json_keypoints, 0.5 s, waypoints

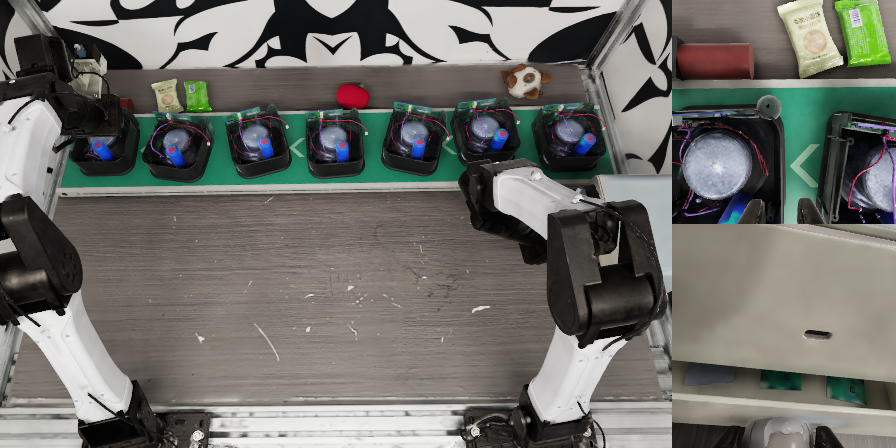R 300 -401 82, -5 -86 -51, -99 -4 16, 35. L 528 401 137, 48 -1 -88, -1 -100 1, 16. Camera -17 -20 881, 41 2 -91, -1 -100 -2
{"right": {"points": [306.2, -298.3, 143.3, 327.1, -400.3, 77.6, 273.2, -402.3, 86.4]}, "left": {"points": [470.3, 402.2, 242.7, 527.6, 382.5, 137.5, 528.0, 418.8, 137.2]}}

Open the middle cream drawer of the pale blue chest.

{"right": {"points": [310.9, -257.3, 172.4, 321.4, -336.5, 80.2, 277.6, -338.0, 87.1]}, "left": {"points": [470.1, 402.1, 242.6, 527.4, 382.3, 137.4, 527.8, 418.9, 137.1]}}
